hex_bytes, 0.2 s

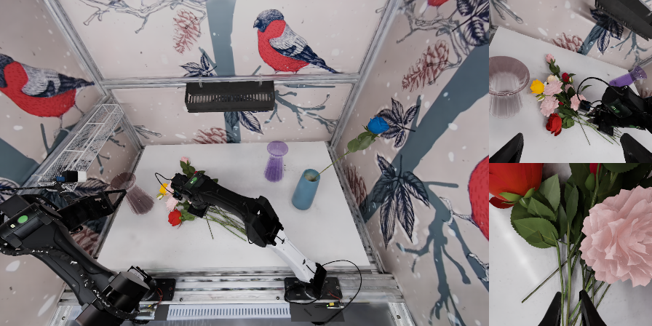R -195 784 399, -8 98 17, 34 -13 93, 21. L -422 535 322, 32 47 82, 89 -46 -9, 94. Camera 871, -2 77 64, 100 2 0

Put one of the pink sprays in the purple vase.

8027FC7FE80A7FE80CC70800800800800800800005
